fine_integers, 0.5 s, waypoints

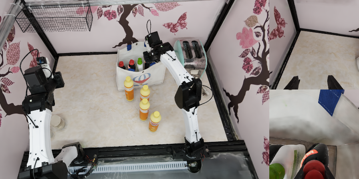R 529 -114 191, 54 15 -83, 26 -97 -1, 25. L 329 368 326, 84 16 -51, 18 -98 0, 42. Camera -136 -8 962, 50 -1 -87, -4 -100 -2
52885,-11376,19120,-29014,-3836,-8843,2546,32927,36762,32623,-26433,-2436,-15005,4176

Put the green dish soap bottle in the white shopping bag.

52653,-11435,21326,-28969,-3849,-9067,4199,32921,36761,32608,-26417,-2460,-14999,4214
